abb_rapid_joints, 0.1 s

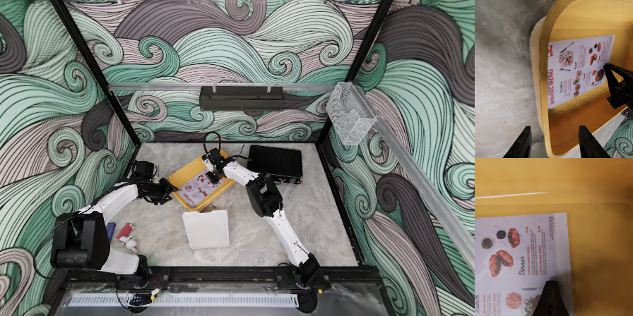R joints 38 147 121 -34 -3 -5, 476 76 18, 37 35 -86, 69 -73 0, 0. L joints 0 84 52 -35 23 -49, 320 237 105, 35 -39 -85, 59 -61 53, 45. Camera -127 -56 888, 64 0 -76, 0 -100 0
T_ROB_R: MoveAbsJ [37.8,147.3,121.1,-34.2,-2.9,-4.6], vmax, fine, tool0;
T_ROB_R: g_MoveTo 0.0;
T_ROB_L: MoveAbsJ [-0.1,84.3,51.8,-34.9,23.1,-48.7], vmax, fine, tool0;
T_ROB_L: g_MoveTo 45.1;

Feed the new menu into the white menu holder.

T_ROB_R: MoveAbsJ [39.1,148.3,119.6,-33.5,-2.2,-3.0], vmax, fine, tool0;
T_ROB_L: MoveAbsJ [-0.2,84.1,51.9,-35.5,23.1,-48.4], vmax, fine, tool0;
T_ROB_L: g_MoveTo 46.0;
